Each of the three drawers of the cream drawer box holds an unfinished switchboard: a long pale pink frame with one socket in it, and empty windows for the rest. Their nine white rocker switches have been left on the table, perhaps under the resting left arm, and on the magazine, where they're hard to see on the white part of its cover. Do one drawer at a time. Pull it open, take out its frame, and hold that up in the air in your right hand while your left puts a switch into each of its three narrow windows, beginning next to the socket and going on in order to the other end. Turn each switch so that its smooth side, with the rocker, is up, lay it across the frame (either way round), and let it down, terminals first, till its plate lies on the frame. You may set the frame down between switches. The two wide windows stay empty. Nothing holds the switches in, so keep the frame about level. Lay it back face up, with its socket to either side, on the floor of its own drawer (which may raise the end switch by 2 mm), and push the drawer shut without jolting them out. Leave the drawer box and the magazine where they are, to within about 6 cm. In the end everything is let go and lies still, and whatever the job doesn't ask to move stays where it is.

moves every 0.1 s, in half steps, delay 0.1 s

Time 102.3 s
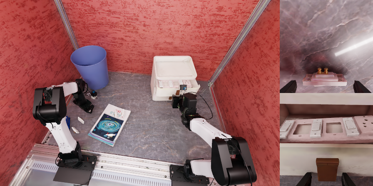C551 R564664383496540592600499505041 L410703372500600499583500444079

R495456573514498502500 L500520500
R496456563515498504500 L500516500
R497458559515498504500 L500512500
R498462551513498505500 L500508502
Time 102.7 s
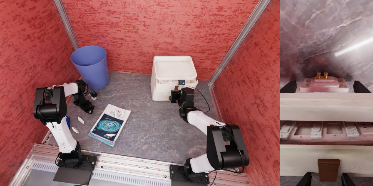C551 R563664391496539592600499505041 L410705372500600499583500444079

R500464546512498503500 L500508502
R499464542512498503500 L500506500
R499466538512498503500
R499466538512498503500
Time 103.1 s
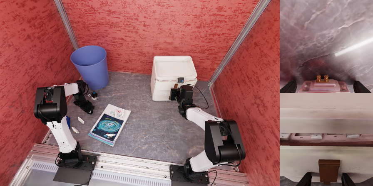C551 R563663395496538592600499505041 L410706373500600499583499444079

R500466536512498503500
R500466536510498503500
R500468536510498503500
R500468532510498503500
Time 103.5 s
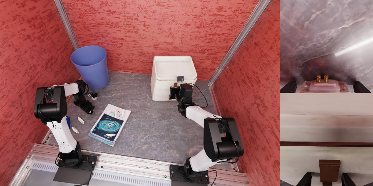C551 R562663397496538592600499505041 L410706373500600499583499444079

R501470528510498503500
R501470524510498503500
R501468522510498503500
R501468522510498503500
R501470522510498503500
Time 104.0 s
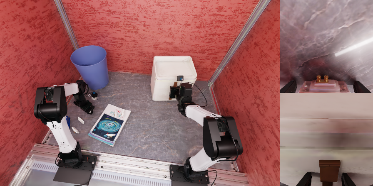C551 R562663398496538592600499505041 L410706373500600499583499444079

R502472502510498503500
R502476480508498503500
R503490457508500503500
R504502435510500503500
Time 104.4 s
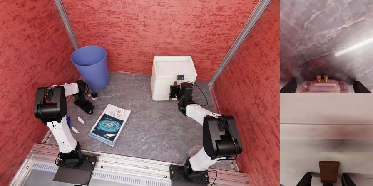C551 R562660398495535594600500506041 L410706373500600499583499444079

R505530439
R503554455
R501562474
R500568480
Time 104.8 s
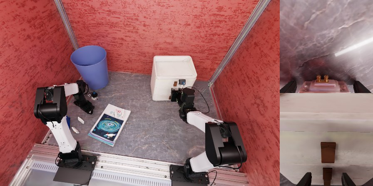C551 R563662392494529596600500506041 L410706373500600499583499444079

R500564484492500501500
R500562482490500499500
R500556482490500499500
R502552482488500499500
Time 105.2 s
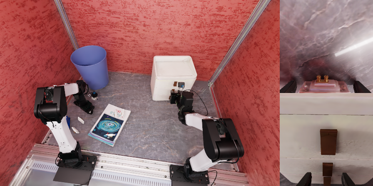C551 R563667392494528596600500506041 L410706373500600499583499444079

R502560480486500500500
R502560480486500500500
R501562478488502499500
R501564478486502500500
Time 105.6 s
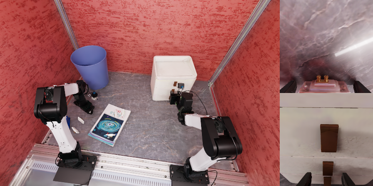C551 R563669392494528596600500506041 L410706373500600499583499444079

R502560480488502499500
R502558480488502499500
R502552480488500499500
R501548478488500499500
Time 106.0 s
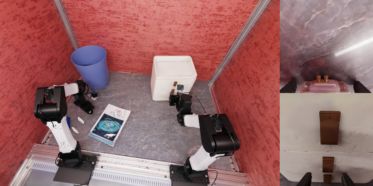C551 R563673392494528596600500506041 L410706373500600499583499444079

R501542478488500499500
R501542478486502500500
R501544478486502500500
R501546478484502500500
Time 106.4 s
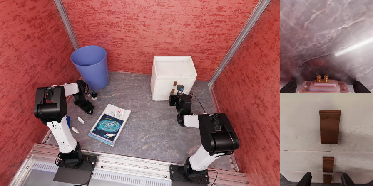C551 R563673392494528596600500506041 L410706373500600499583499444079

R502540482486502500500
R503528488490500501500
R503518494492502501500
R502512496
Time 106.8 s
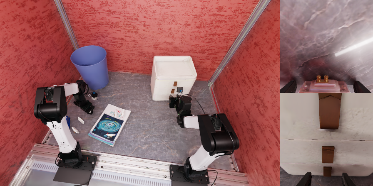C551 R563677389494532594600500506041 L410706373500600499583499444079

R498508498
hold
hold
hold
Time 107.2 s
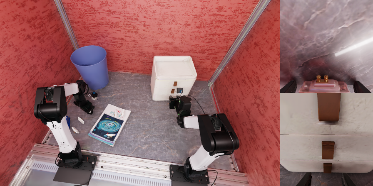C551 R563678389494534594600501506041 L410706372500600499583499444079

hold
hold
hold
hold
